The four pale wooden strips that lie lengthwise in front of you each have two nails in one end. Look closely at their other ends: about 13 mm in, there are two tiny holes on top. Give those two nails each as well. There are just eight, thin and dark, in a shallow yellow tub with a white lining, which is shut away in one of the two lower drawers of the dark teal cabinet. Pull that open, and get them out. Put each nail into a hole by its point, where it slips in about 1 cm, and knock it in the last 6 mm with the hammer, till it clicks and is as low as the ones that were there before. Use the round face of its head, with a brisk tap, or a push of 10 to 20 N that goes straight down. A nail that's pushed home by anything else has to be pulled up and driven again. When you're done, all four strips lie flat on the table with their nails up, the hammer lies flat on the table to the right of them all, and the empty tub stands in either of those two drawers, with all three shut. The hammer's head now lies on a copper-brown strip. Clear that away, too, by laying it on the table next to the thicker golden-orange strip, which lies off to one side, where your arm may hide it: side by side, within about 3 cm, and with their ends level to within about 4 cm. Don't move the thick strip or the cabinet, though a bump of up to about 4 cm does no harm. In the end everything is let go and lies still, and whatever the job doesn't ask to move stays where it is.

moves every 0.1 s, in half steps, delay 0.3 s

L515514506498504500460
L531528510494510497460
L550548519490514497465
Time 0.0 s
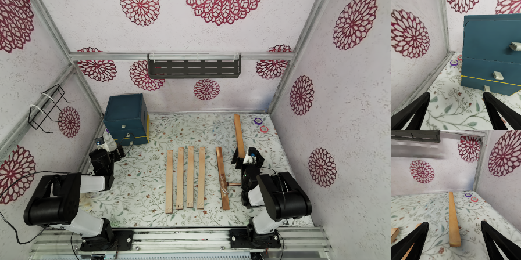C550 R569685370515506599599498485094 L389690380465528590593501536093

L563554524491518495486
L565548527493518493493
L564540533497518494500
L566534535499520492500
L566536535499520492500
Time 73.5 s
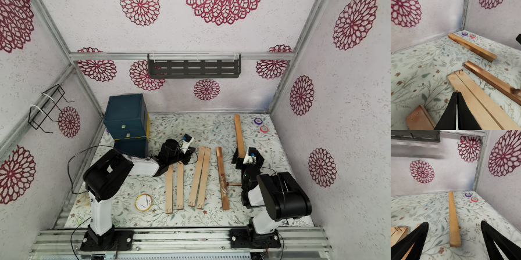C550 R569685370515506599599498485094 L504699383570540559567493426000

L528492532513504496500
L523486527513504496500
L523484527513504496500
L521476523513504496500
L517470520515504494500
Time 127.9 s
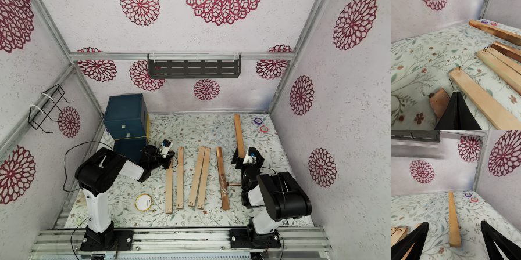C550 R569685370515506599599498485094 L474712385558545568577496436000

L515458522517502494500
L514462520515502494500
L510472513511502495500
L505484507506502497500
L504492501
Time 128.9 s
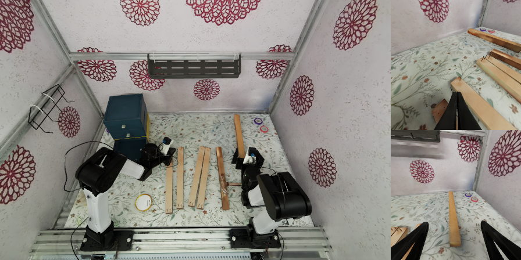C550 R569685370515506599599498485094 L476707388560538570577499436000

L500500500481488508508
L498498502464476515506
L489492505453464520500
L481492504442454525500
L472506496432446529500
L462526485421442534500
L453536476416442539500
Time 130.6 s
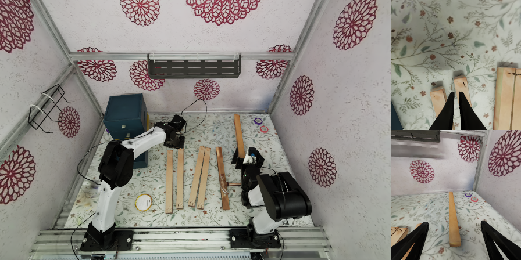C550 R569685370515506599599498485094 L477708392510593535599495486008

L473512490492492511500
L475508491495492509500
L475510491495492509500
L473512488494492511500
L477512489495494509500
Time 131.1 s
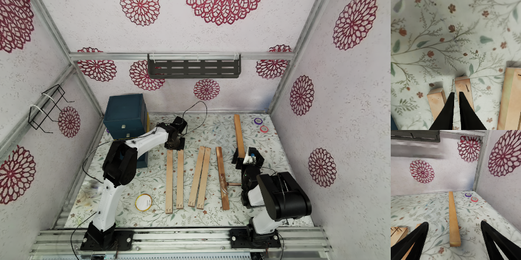C550 R569685370515506599599498485094 L477711392508594532599496487008

L483510490495496507500
L489508492495496505500
L495508495
L498506498
hold
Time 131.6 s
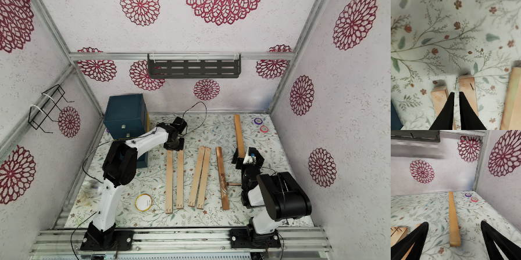C550 R569685370515506599599498485094 L475712391504595531600500490008

L503494504
L503494504
L503494504
L502496502
L504496503
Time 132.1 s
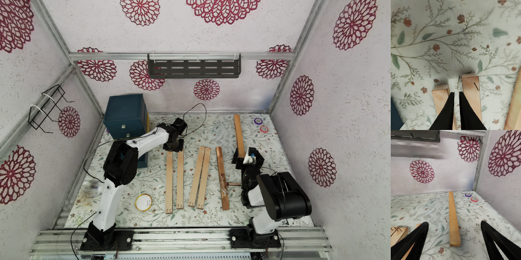C550 R569685370515506599599498485094 L474713390501596529600501491008

L502496502
L502496502
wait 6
L501506504
L501514506
L501522504
L502530502
L498536498
L497536494
L495540491
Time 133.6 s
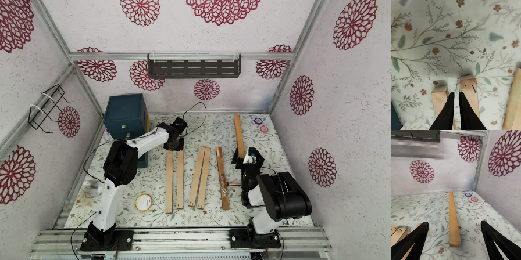C550 R569685370515506599599498485094 L475713392503595532600500491008

L493542491
L493544489494502501500
L493540489494502503500
L493534489494502503500
L495528491
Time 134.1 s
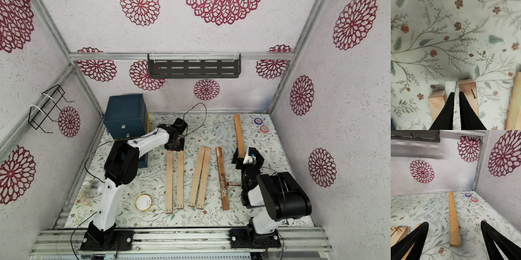C550 R569685370515506599599498485094 L476715393503594533600499491008

L495526491
L493526491
L495526491
L493524491
L495518491
L497508494
hold
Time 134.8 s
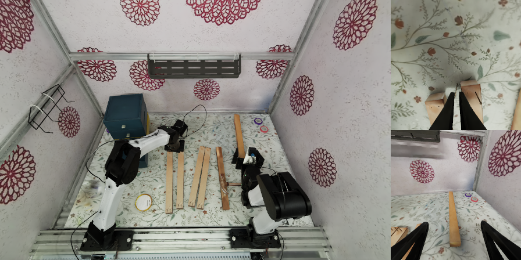C550 R569685370515506599599498485094 L475718392503595532600500491008

hold
L500496502
L500496502
L500496502
L500496502
hold
L500496500
L500496500
L500496500
L500496500
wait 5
L498502500
L498508502
L498508502
L498508500
L498508500
L498508500
L500506500
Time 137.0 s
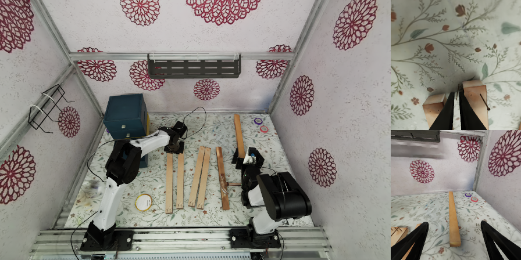C550 R569685370515506599599498485094 L474720391502595530600501490008

L500504502
L500504500
hold
hold
hold
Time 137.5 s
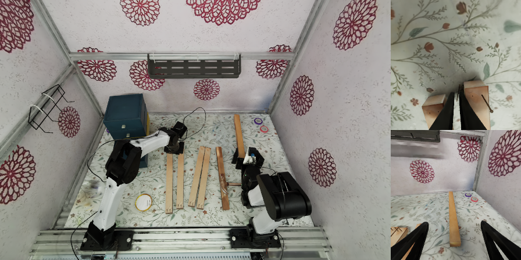C550 R569685370515506599599498485094 L474721391502595530600501491008

hold
L500504500
L500504500
L500504500
L500506500
L500506500
L500504500
L500506498
L500504498
L498504498
L498504498
L498504498
L498504498
L498504498
L498504498
L498504498500500500493
L498504498500500500493
L499504496
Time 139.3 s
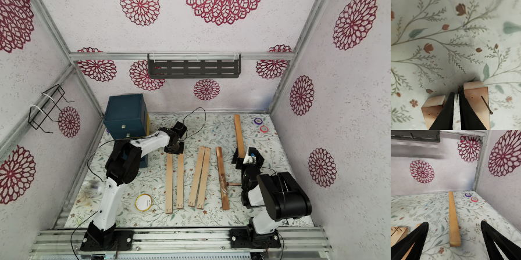C550 R569685370515506599599498485094 L474721391503595530600500490008

L501504496
L501504496
L501504496
L501504496
L501504496
L501504496
L501490496
L501476496
L499460496
L499444496
L500430500
L503418504
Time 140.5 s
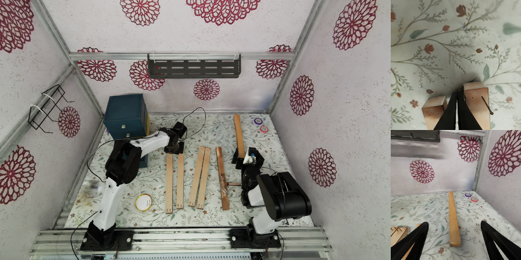C550 R569685370515506599599498485094 L474721391503595531600500491001

L505424509504500497500
L503436506504500497500
L503446504506500497500
L503448506506500497500
L505448509507500495500
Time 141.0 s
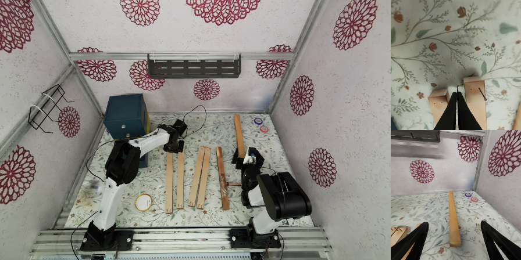C550 R569685370515506599599498485094 L474717390501596528600502490001

L505452509509500495500
L505464509507500495500
L501484504
hold
L498512498
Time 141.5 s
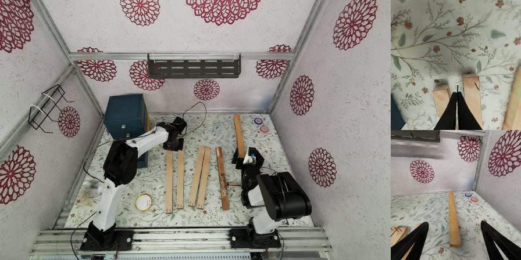C550 R569685370515506599599498485094 L474710391503595530600500490001

L498512498
L500512498
L500512498
L500512498
L498510500
L498510500
L498510500
L500510498
L500510498
L500510498
L500510498
L500508498
L500506500
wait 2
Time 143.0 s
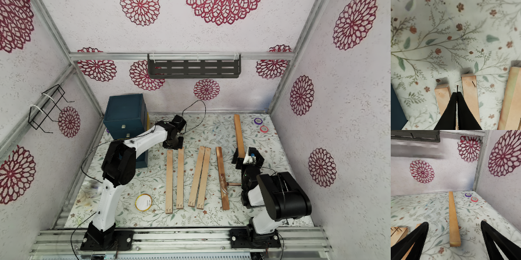C550 R569685370515506599599498485094 L474710391503595531600500490001

hold
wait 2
L493498475
L484494450
L470484405
L468446389509498495500
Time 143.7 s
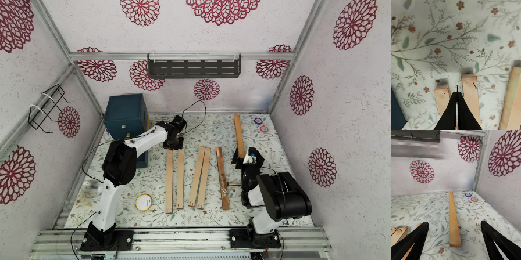C550 R569685370515506599599498485094 L474711391503595530600500490001

L462436376513496494500
L460442378517494492500
L447462382517490494500
L437478383515486496500
L440486401515484496500
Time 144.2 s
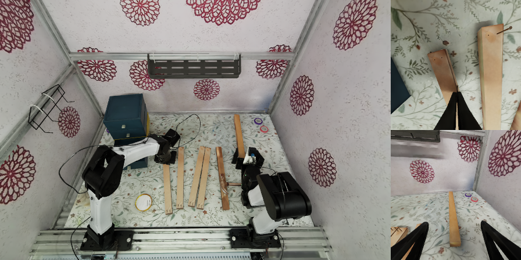C550 R569685370515506599599498485094 L464713367501597524599502489001

L446490416515484496500
L468498453513486496500
L483508478513490496500
L498520500510492497500
L501528506510494497500
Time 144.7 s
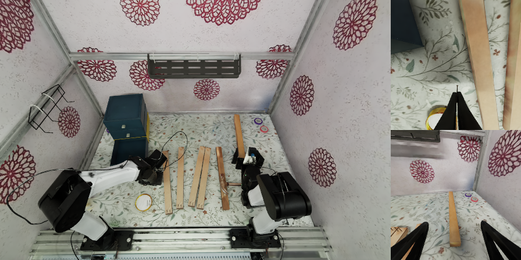C550 R569685370515506599599498485094 L451714342500597526600502494001

L505522511510496497500
L505518511510496499500
L503510510508496499500
L505506511508496499500
L501502508508498501500
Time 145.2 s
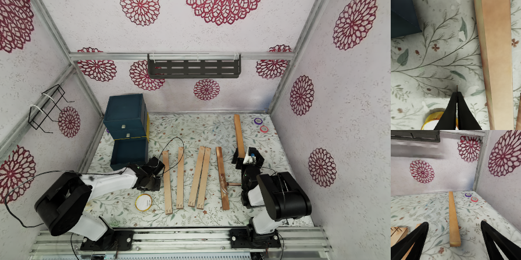C550 R569685370515506599599498485094 L449720339500596527600500497001

L499500504506498501500
hold
L496500499
L494500497
L494500497
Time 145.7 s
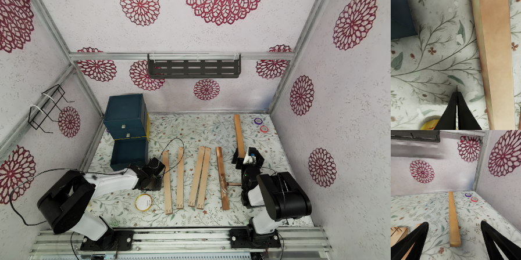C550 R569685370515506599599498485094 L450721341502595530600499497000

L494500497
L494500497
L494500497
L494500497
L494498497500498502514
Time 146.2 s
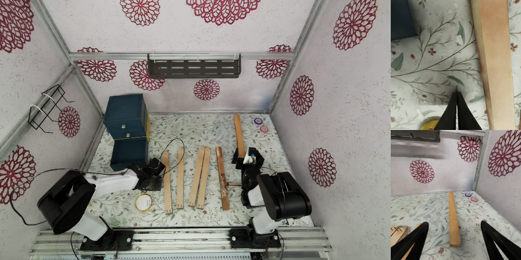C550 R569685370515506599599498485094 L450721341502595531600499497000

L494498497500498502508
L494494497500498502505
L494492497
L498480498
L498468498
L500450498484496500500
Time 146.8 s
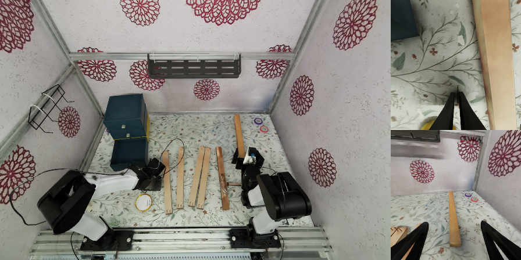C550 R569685370515506599599498485094 L450721341501595531600500498007

L504434503470494498500
L513430508456494494500
L505448495444494497500
L497478477427498500500
L496488469417500499500
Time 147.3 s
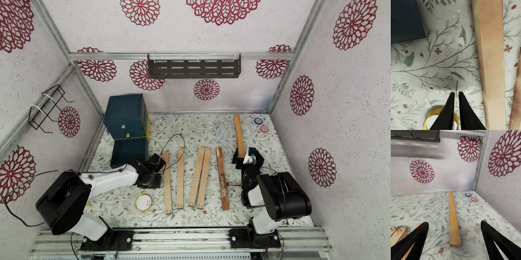C550 R569685370515506599599498485094 L450715342499597525600501500007

L500492472422500498500
L502488470426502494500
L503492464444502493500
L502498466459502493500
L500508468473502494500
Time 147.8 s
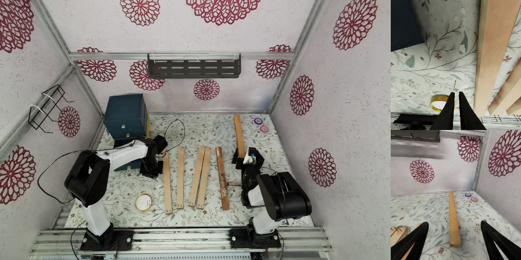C550 R569685370515506599599498485094 L451712346497599488600503505007

L503516480481502493500
L506510489487500492500
L505504493491500493500
L505498495493500493500
L505496495493500493500
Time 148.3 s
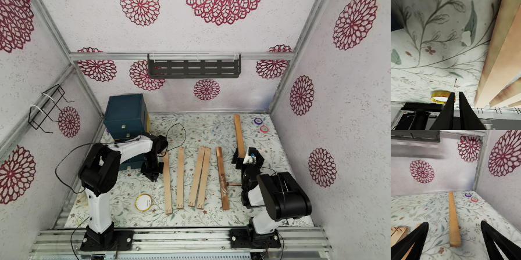C550 R569685370515506599599498485094 L450715342497595470600504503007

L503496492493500493500
L505496493493498495500
L503498494495498495500
L501498494494500497500
L501496496
L501496496
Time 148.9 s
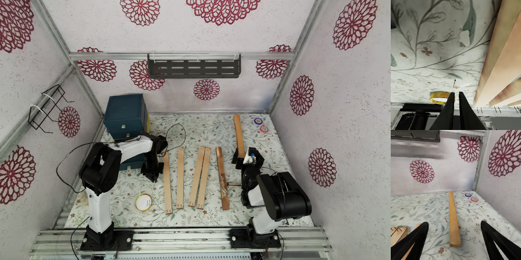C550 R569685370515506599599498485094 L451716342499595469600502503007

hold
L502496502
L501498504
hold
hold
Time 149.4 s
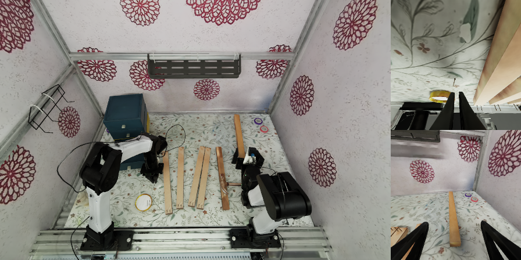C550 R569685370515506599599498485094 L451716341500594466600501503007

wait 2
L496508497500506500500
L492514497500512500500
L491520495502516502500
L489520494502516502500
L491524495502512502500
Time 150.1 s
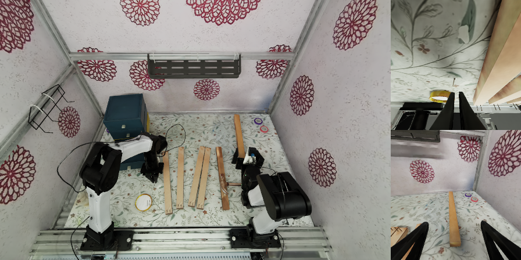C550 R569685370515506599599498485094 L451716341500594466600500502007

L492526499502508502500
L494528501
L494524501
L496518499
L496512499
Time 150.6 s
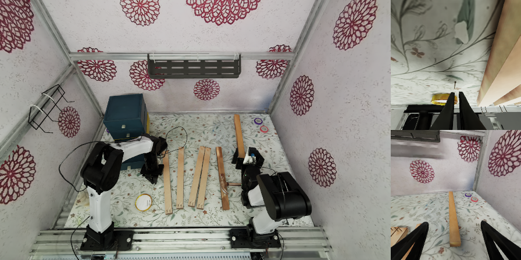C550 R569685370515506599599498485094 L451718340499594465600499496007

L494510499
L494510499
L494510499
L496508499
L498504502
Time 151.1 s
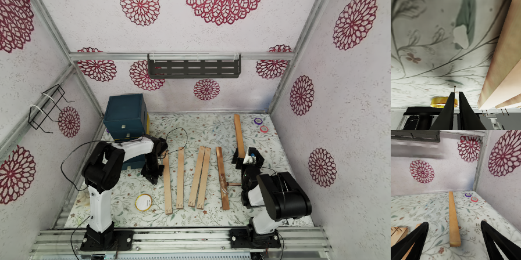C550 R569685370515506599599498485094 L450720340499594465600499496007

hold
hold
L500506498
L500512498
L500510498
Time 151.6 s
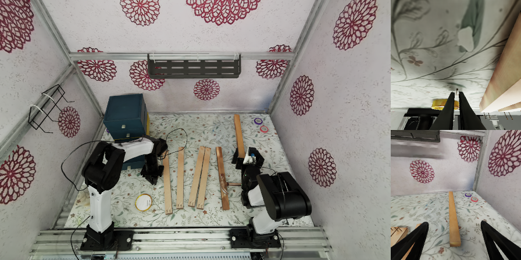C550 R569685370515506599599498485094 L450721341498594466600501495007

L500508500
hold
hold
hold
hold
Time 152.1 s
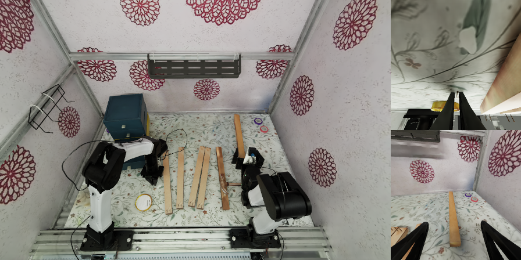C550 R569685370515506599599498485094 L450722340498594466600501495007

hold
hold
hold
L502504500500498500493
L502504500500498500493
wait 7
L500478500
L500454500
L500428502502500500500
L501400504504500499500
L508388515519504490500
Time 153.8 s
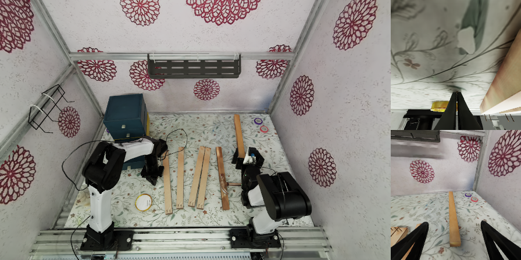C550 R569685370515506599599498485094 L450722340498594466600501495001

L511382522534510484500
L520386535555516477500
L526392548570524471500
L532400561581528466500
L536402575588530463500
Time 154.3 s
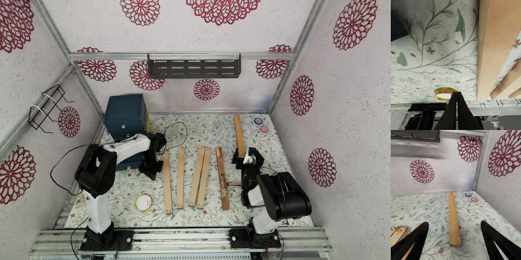C550 R569685370515506599599498485094 L451710344500597475600498494001

L543406586594530462500
L549406591598532460500
L553410600602532459500
L557408606604532457500
L562412613609532456500
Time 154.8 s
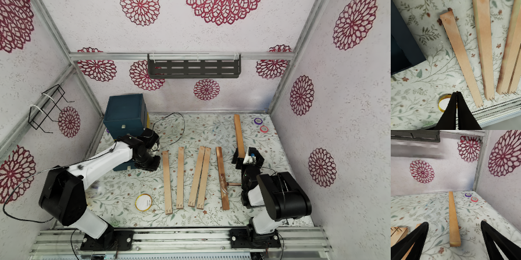C550 R569685370515506599599498485094 L454696352518597517596487476000

L565410618613534454500
L565404620615534453500
L567392620620534449500
L565398607605532455500
L560404593594528462500
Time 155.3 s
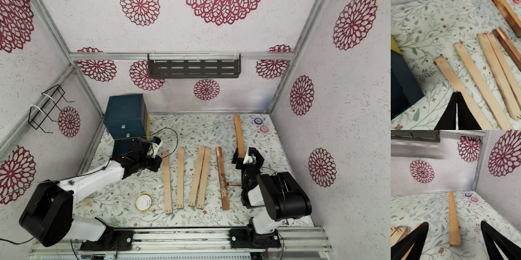C550 R569685370515506599599498485094 L461696365540574555588487454000

L553420574574522471500
L545434556557518481500
L538456545540514489500
L535478539529512494500
L535490539521510497500
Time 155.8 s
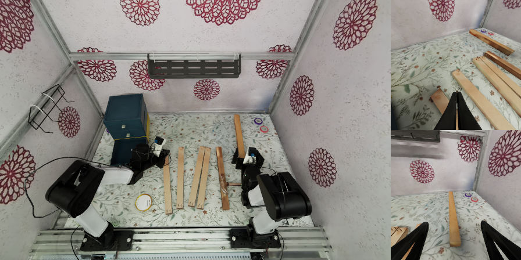C550 R569685370515506599599498485094 L469698379557542571580492440000

L535496539518508498500
L533484537518508498500
L532476534518508498500
L528470532518506498500
L526470532516506498500
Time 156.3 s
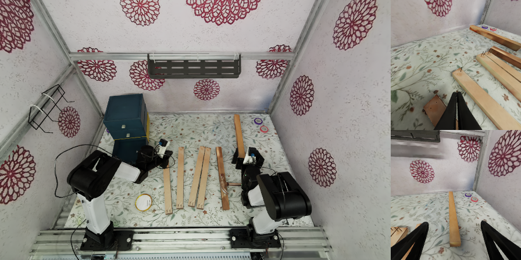C550 R569685370515506599599498485094 L472708384558543569578494438000

L523466527516504498500
L519460525517504496500
L517454520517504496500
L517454520517504494500
L517454520517504494500
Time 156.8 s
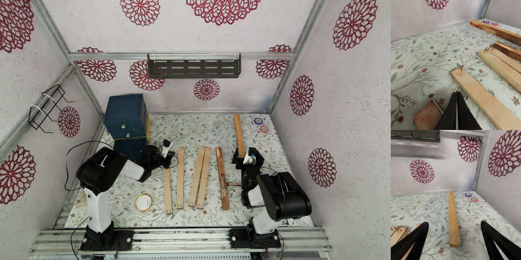C550 R569685370515506599599498485094 L474713386557545568578496437000

L517454520517506494500
L516456518517504496500
L513466512513504496500
L507476505508504497500
L504482503504502497500
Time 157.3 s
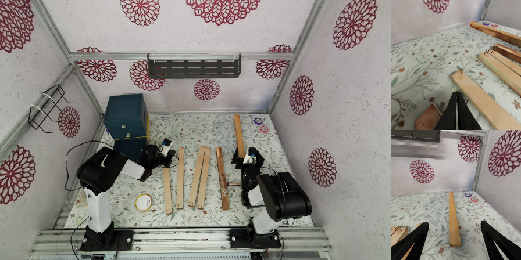C550 R569685370515506599599498485094 L475711387558543569578497437000

L504486501
L502488500
L502490500
L502490500
L500490502
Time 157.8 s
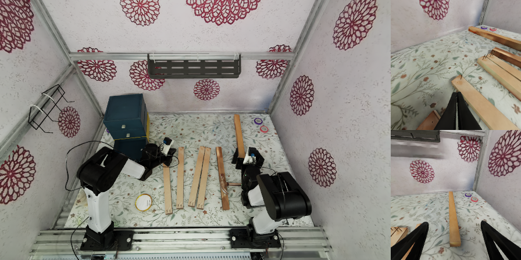C550 R569685370515506599599498485094 L476708388559540570577499436000

L500492502
L500496500
hold
hold
hold
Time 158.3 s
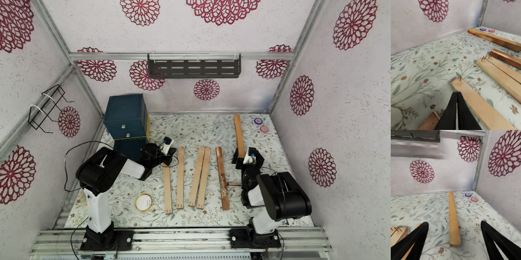C550 R569685370515506599599498485094 L476707388560538570576499436000

L505504507
L510506513
L512508514
L511518511
L509534505493500505500
L509542507491500505500
L506548503489498507500
L504550501487498506500
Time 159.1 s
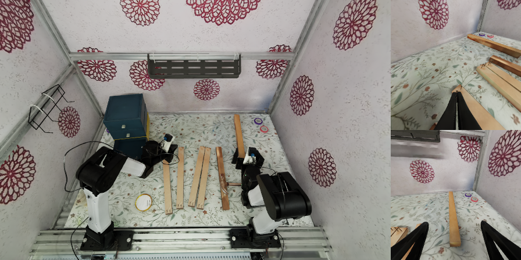C550 R569685370515506599599498485094 L478702391561534572576500435000

L504548501489498507500
L502548500489498507500
L498550498489498507500
L497548496489496507500
L497548496489496507500
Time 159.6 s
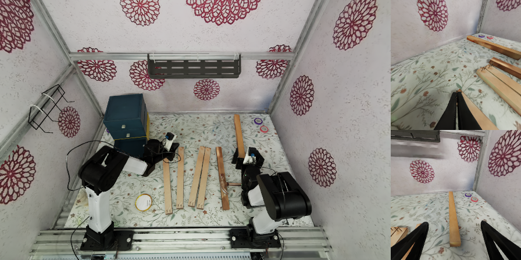C550 R569685370515506599599498485094 L480702393562533571576500435000

L497546496489496507500
L495546495489496507500
L495540495489498505500
L494524497494498503500
L498510500
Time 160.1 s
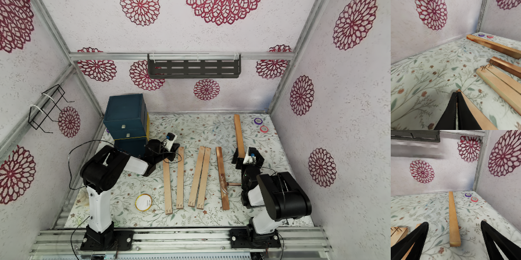C550 R569685370515506599599498485094 L481704393561535571576500434000

hold
hold
hold
hold
L502500502
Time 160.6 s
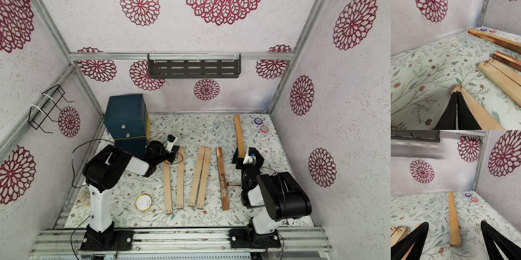C550 R569685370515506599599498485094 L480708393560539570576499435000

L503502504
L505502507
L507504507
L505502505
L506504503
L504506503
L502508500
L502508500
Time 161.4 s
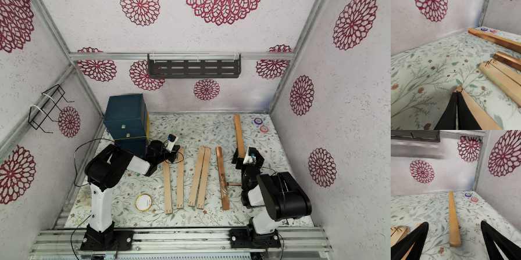C550 R569685370515506599599498485094 L481709394560538570576499435000

L502508500
L502510500
L502512500
L502504500
L502496502
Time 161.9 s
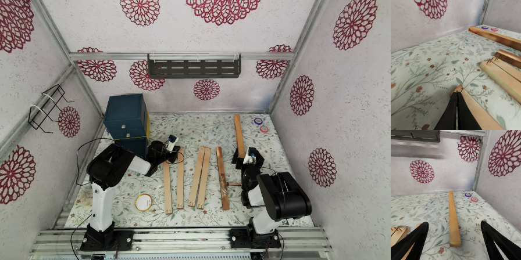C550 R569685370515506599599498485094 L481712394560540570576499435000

L502496500
L502496500
L502496500
L502496500
L502496500
hold
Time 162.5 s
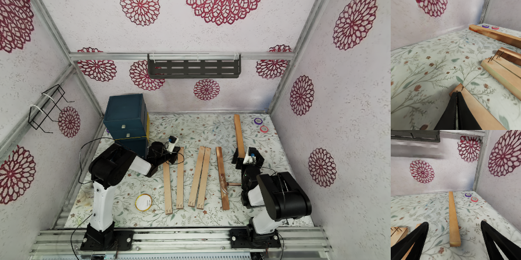C550 R569685370515506599599498485094 L481713394560540570576499436000

hold
hold
hold
hold
hold
